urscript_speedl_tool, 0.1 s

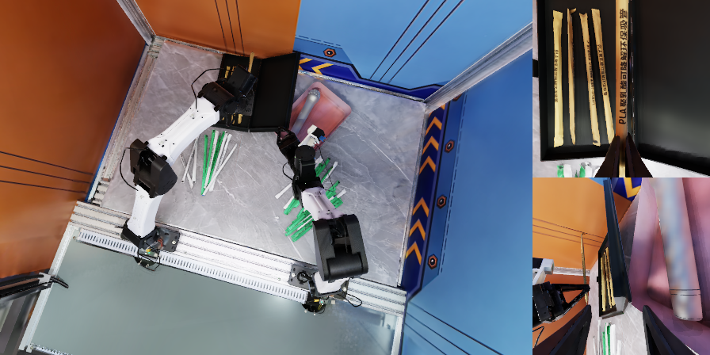R 66 808 291, -30 38 88, 43 87 -23, 55. L -82 802 401, 12 90 42, 98 -5 -19, 7. Camera 900, 0 99 17, 100 0 0

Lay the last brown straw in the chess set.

speedl(in_tool([0.000, 0.000, 0.000, 0.00, 0.00, 0.00]), a=5) # right
rq_move(103) # right
speedl(in_tool([-0.053, -0.009, 0.105, 0.06, -0.06, 0.00]), a=5) # left
rq_move(243) # left
